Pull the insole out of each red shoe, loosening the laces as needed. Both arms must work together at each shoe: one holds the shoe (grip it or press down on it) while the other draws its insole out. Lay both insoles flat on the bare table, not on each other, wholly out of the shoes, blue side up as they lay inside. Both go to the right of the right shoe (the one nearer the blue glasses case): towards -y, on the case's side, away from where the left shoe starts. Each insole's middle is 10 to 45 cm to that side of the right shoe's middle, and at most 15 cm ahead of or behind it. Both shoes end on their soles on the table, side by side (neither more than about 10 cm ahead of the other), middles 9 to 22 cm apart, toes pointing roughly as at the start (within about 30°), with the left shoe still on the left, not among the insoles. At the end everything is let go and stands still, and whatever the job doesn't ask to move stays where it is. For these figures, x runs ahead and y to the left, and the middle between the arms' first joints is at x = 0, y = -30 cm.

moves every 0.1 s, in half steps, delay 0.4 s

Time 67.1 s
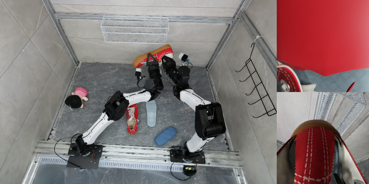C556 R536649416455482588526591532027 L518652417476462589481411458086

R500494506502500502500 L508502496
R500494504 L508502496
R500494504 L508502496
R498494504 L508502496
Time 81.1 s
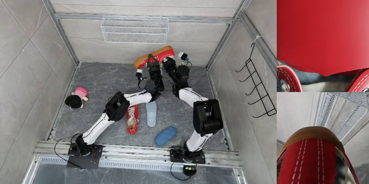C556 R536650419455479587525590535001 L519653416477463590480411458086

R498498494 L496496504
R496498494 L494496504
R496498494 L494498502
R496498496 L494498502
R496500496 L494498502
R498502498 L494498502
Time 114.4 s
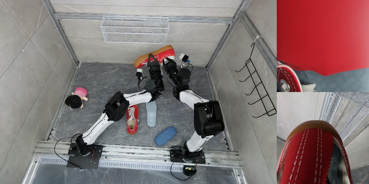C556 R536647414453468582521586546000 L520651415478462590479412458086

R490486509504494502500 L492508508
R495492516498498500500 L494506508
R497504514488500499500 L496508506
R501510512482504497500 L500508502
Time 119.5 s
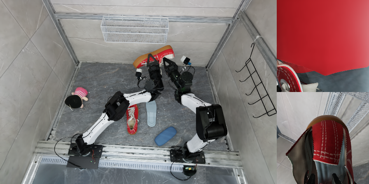C556 R538649409452473584522589541024 L519652416477462589480412457086

R488502531498502498500
R488502529
R488502529
R488502527 L504500500
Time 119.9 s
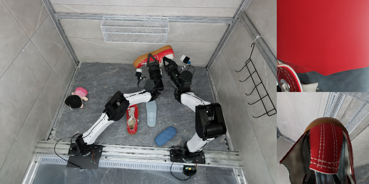C556 R538648412452473584522588541024 L518652416477462589480412457086

R488502527496502500500 L504500498
R487504523 L504500498
R487504521 L504500498
R487506519492502500500 L504500498
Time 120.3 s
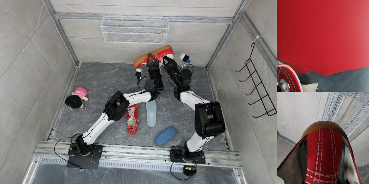C556 R537648414453474584523588540024 L518652417476462589480412457086

R487510519490502499500 L504500498
R489512519488504499500 L504500498
R489514517486504499500 L504498496
R487512513488502499500 L504498496
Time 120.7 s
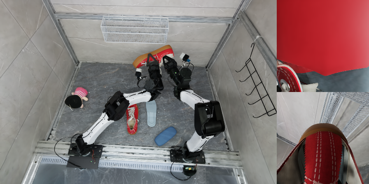C556 R538648415454475585524589539024 L518652417476462589481411457086

R487508511492500498500 L502498496
R486508507494500498500 L502496496
R486506507494498498500 L502496496
R486506507494500498500 L502496496
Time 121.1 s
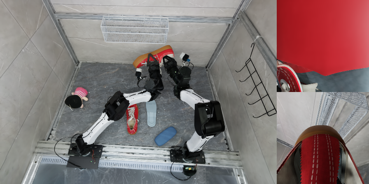C556 R538649417455479587525590535024 L518653417477462590483411458086

R486506505 L502496496
R488506503 L502496496
R490506503 L502496496
R490506503 L504496496
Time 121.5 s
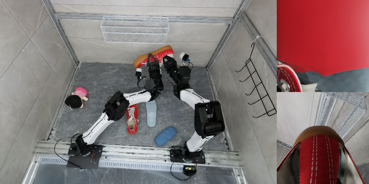C556 R538649417456480587525591534024 L518653417477462590483411458086

R490506503 L504498496
R490504501 L504496496
R492506500 L504496496
R492504500498496500485 L504498496
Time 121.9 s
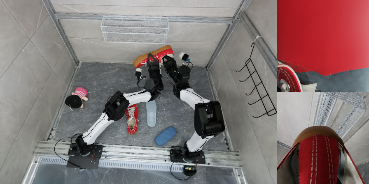C556 R537649417456481588526591533024 L518653417476462590483411458086

R492504500498496500485 L504498496
R496506500498498500491 L504496496
R500510500 L504498496
R500508498 L504496496
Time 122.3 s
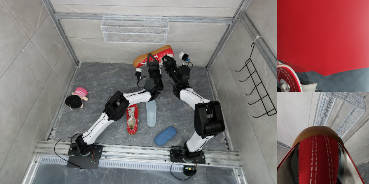C556 R537649417456481588526591533017 L518653417476463590483411458086

R500506498498498502500 L502496496
R500506496 L502498496
R502504494500498502500 L502498498
R502506496
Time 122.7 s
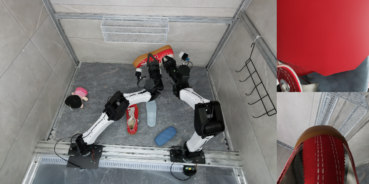C556 R537648417456480588526591534008 L518653417476462590482411458086

R502506496
R502508496
R502508496
R502508496
R502508496
R502508498
R500508498
R500510500
R500510500
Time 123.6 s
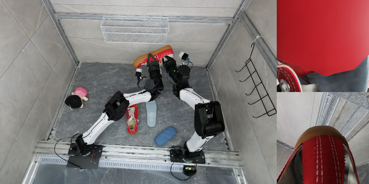C556 R537648417456479587525590534008 L518652416477462590481411458086

R500510500
R500510502
R498508502
R498506502
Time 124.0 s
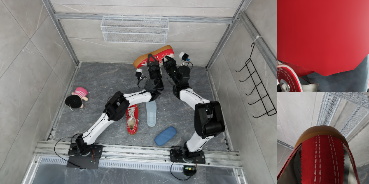C556 R537648416456478587525590535008 L519652416477462590481412458086

R498506502
R498506502
R498506502
R496500496502496500500
R496492492508494502500
R493486486512494501500
R491480481516492503500
R492480474516492503500 L496500502
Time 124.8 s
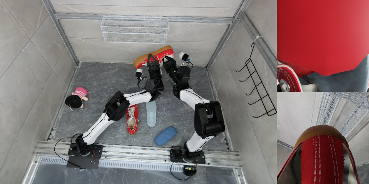C556 R537648416456479587525591535008 L519653416477462590481411458086

R494480468518492503500 L496500502
R498482468512494503500 L494500502
R502480468510498501500 L494500502
R506472472508502502500 L494502502
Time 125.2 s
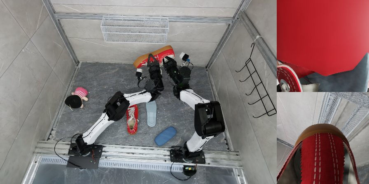C556 R537648415454476586523590537007 L519652416478461590481412457086

R510464473508504502500 L490504503496496498490
R510464473504506502500 L488506505496494498490
R500500500500500500500 L486506507496494498490
R500500500 L486506507496494498490
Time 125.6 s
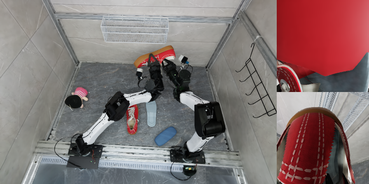C556 R536651411451477584523590537007 L520652416479460589481412456086

R500498502 L488508507496494498490
R502490502 L490508505496494498490
R504488502504504502500 L492506502496496498490
R506486502504504502500 L494508502
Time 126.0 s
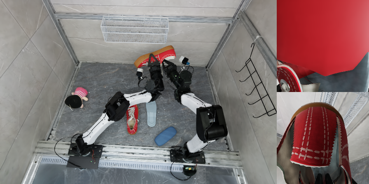C556 R536652410450480584523591535007 L520651415479460589480412456086

R506486504506504502500 L496508502
R506482502508504502500 L498506502
R508482502508506504500 L500506502
R508482502508506504500 L500504502
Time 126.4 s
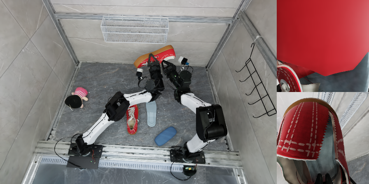C556 R535653410449481584523591534007 L520652416478461590480412457086

R506482502508504502500 L500504502
R506482502506504502500 L500504502
R504486502506504502500 L502504500
R504490502 L502504500
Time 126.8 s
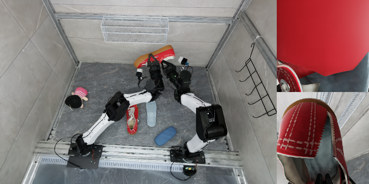C556 R535653410449481584523591534006 L519652416477462590480412457086

R502490500 L502504500
R500494500 L502504500
hold
hold
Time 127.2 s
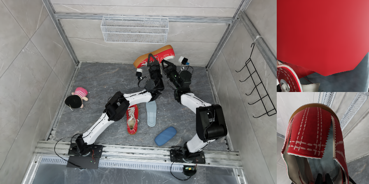C556 R536651410451479584523591536006 L519652416477462590480412457086

hold
hold
hold
hold
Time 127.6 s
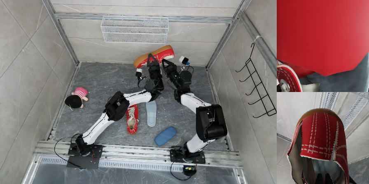C556 R536651410451478585523590536006 L519652416477462590481412458086

R500498502502500500517
R502496506504500500517
R504496508504502502510
R507494510506502502500 L504498498
R507490512504504502500 L504498498
R505486516 L504498496
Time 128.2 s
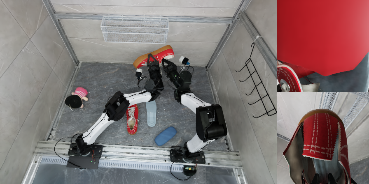C556 R536651410451478585523590537023 L518653417476462590481411458086

R503484520 L504498496
R503488522 L504496498
R503496516 L504496498
R501498516 L504496498
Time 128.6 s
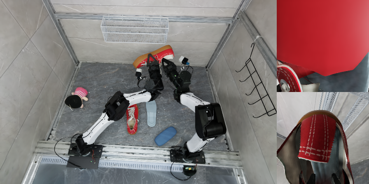C556 R536651412452476584523590538023 L518653417476462590481411458086

R501498516496502498500 L504496496
R499496518494504498500 L504496496
R499496518492504498500 L504496498
R499498514494504498500 L504496498
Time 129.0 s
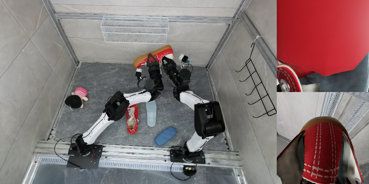C556 R536649414452475584522589539023 L518653417476463590481411458086

R501498512494504498500 L504496498
R500498508494502500500 L504498498
R500498506 L504498498
R498498506496502500483 L504498498
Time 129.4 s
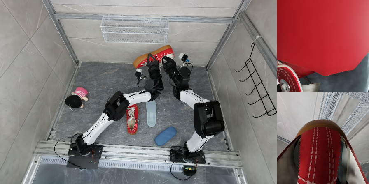C556 R536649416453477585524590537023 L518653417476462590480412458086

R498498504496502500483 L504496498
R500500504496502500492 L502496498
R500504502 L502496498
R500504500 L500496498
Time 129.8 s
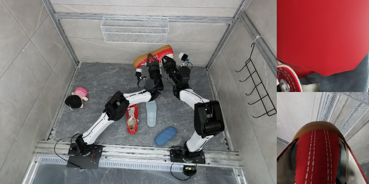C556 R536649416454478586524590536014 L518653417476463590481411458086

R500504500 L500496498
R500504500 L500496496
R500504500 L500496496
L500494498
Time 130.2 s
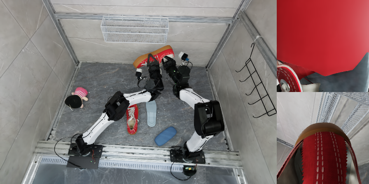C556 R536648417454479586524590535007 L519653417477463590482411458086

L500496498
L500496498
L500496498
L500496498
L500496498
L500496498
L500496498
L500496498
L500496498
R500502498502498500511 L500496498
R500500498504498500511 L500496498
R500500498506496502508 L500496498
R500498498508496502500
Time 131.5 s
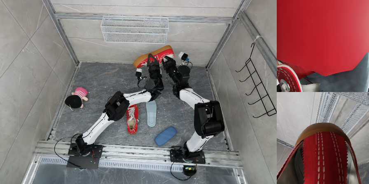C556 R536649417455479587525591534006 L519653417477463590482411459086

R502496498508496502500
R502496498510496501500
R502498502508498502500 L500502504
R500498504508498502500 L502504504
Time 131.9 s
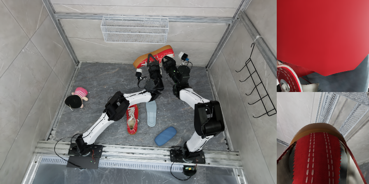C556 R536648417454479586524591535017 L519652416476462589480412457086

R500500506508498502500 L502504504
R500498508506498502500 L502504504
R500500508506498502500 L502504504
R500500508 L502504504
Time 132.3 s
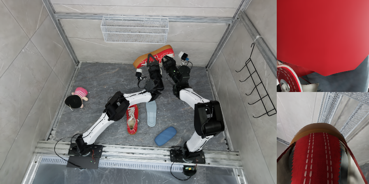C556 R536648417454478586524590536017 L518652416476462589479412457086

R500500508 L500502504
R500498508
R500498506504498500490
R500496506504498500490
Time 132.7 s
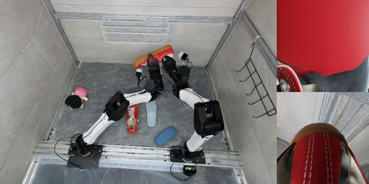C556 R536648417454477586524590536017 L519652416476462590480412457086

R500496504504498500495
R500496502
R500496500
R500496498
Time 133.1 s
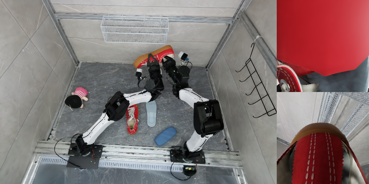C556 R536648418454477586523590537011 L519653417477463590481411458086

R500496498 L502498496
R498496498 L502500496
R500496498 L502498496
R500496498
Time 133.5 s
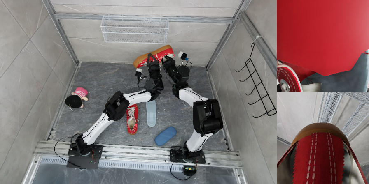C556 R535648418453476585523590538011 L518653417476463590481411458086

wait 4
R500494496504500502500
R500490492506500502500
R499488488508498502500
R501486486510498503500
R503484482512498503500 L504504500
R503484478514496505500 L504504500
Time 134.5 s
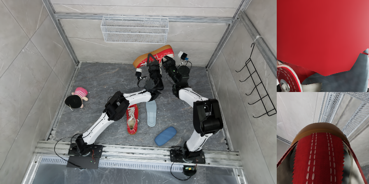C556 R535648418452476585523589539011 L518652417476462589481412457086

R502486474514496505500 L502506502
R504486472514496505500 L502508504
R504486470512496505500 L498508506
R502486468512496503500 L494508508
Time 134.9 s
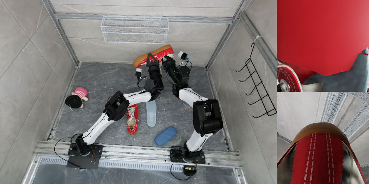C556 R535647417452473584522588541011 L518652416477461589480412456086

R500486472510496503500 L492506508
R498484474508496502500 L490506509
R497484476508496502500 L489506511
R495484476508496502500 L488506509
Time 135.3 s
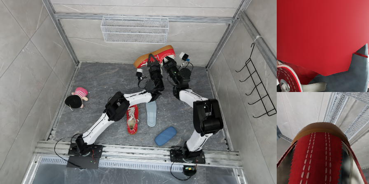C556 R537647415452470583521587544011 L520651415478461589479412457086

R495484476508496502500 L488504509
R495484476506496502500 L488504509
R495484480506496502500 L488504509
R495484484504496502500 L490504505
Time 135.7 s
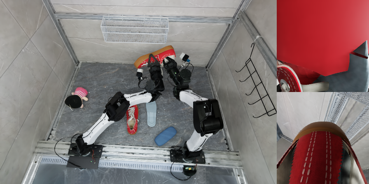C556 R537647415453469583521587545011 L520652415478461590479412457086

R495488490 L492502502
R498496494 L492502502
R498494496 L492502502
R498496496 L492502502
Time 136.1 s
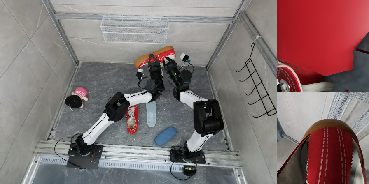C556 R537646413452467581520586547008 L520652415479462590480412458086

R498496498 L494502502
L494502502
R498496500 L494502502
L494502502
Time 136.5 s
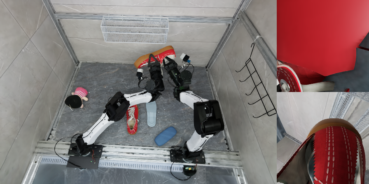C556 R537646412451467581520586547007 L520652415479461590480412457086

L494504504
L496502504
L496502502
L496502504
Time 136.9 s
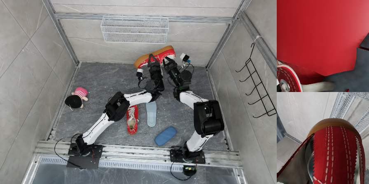C556 R537646412451467581520586547007 L520652415478461590479412457086

L496502502
L498500502
R502496500
R502496500
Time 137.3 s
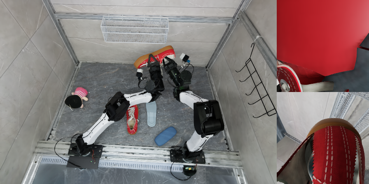C556 R536646412451467581519586547007 L520652415478461590479412457086

R504496500
R504496500502500500493
R502496500502500500493
R504498502
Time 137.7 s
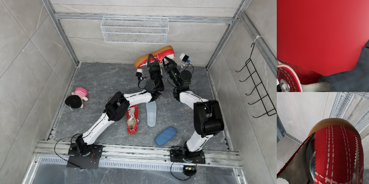C556 R536646412451467581519586547007 L519652416477462590479412457086

R504498502 L502496498
L502496498
R500500500 L502496498
L502496498
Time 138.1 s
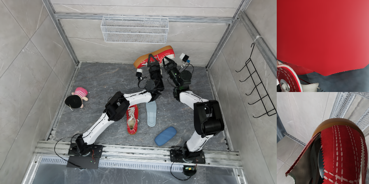C556 R536646412451467581519586547000 L519653416477462590481411458086

L502496498
L502496498
R504504494498502500500
R507508490
R511510485496504498500
R513516485492506498500
R515520489488508497500
R516528493484508497500
R516532497484508497500
R512532501486506497500
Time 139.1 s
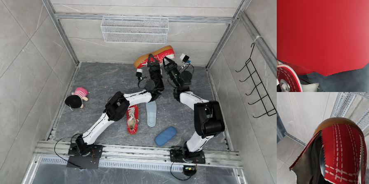C556 R537645410451467581519586547000 L519652416477462590480412457086

R510530505488506497500
R508530508488506497500
R510530507490506497500
R510530507490506497500
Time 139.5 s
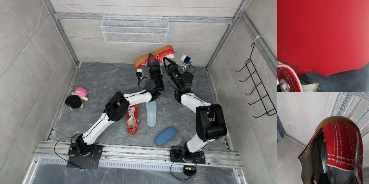C556 R537645408452469582520587545000 L519652416477462590480412457086

R508528508490504497500
R504526506492502498500
R502524506492502498500
R500522506492502498500
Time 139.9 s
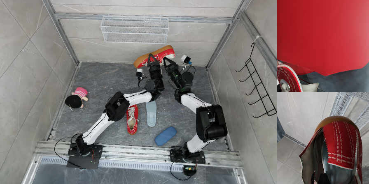C556 R538646408453470583521587544000 L520652416477462590480411458086

R500516506
R500510506
R500506504
R500504502
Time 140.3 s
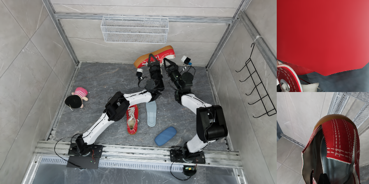C556 R538647408453472584522588542000 L520652416478463590481411458086

hold
hold
hold
hold
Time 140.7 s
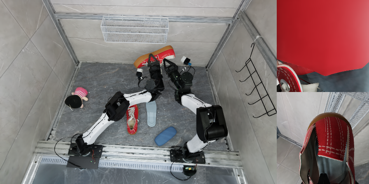C556 R538649409453474584522589540000 L520652416478463590481411458086

hold
hold
hold
hold
R498502504500500500524
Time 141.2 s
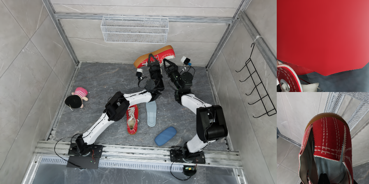C556 R538649409453474584522589540000 L519652416477462590480412458086

R498504508500500500524
R497504512500500500517
R497506516 L506504498
R495504520 L504504498
